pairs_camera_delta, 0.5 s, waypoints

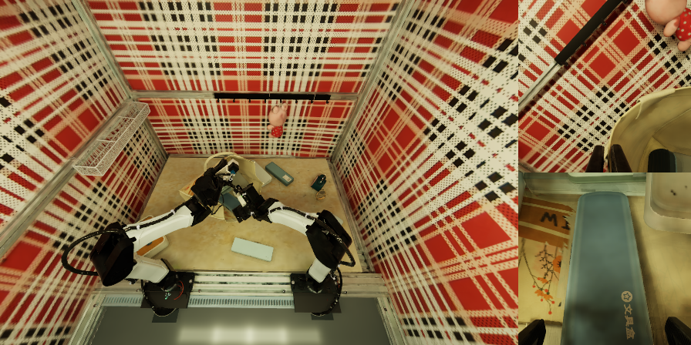R -83 175 871, -47 17 86, 73 -47 49, 86. L -152 -45 759, 15 -80 57, 70 50 51, 5. Camera 895, 1 -64 -77

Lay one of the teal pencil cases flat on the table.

R: position x=-9 y=+20 z=+31 rotation rx=-5.0 ry=+2.5 rz=-4.7 grip=+1 | L: position x=+6 y=+6 z=+4 rotation rx=-0.8 ry=+0.4 rz=+1.6 grip=-5
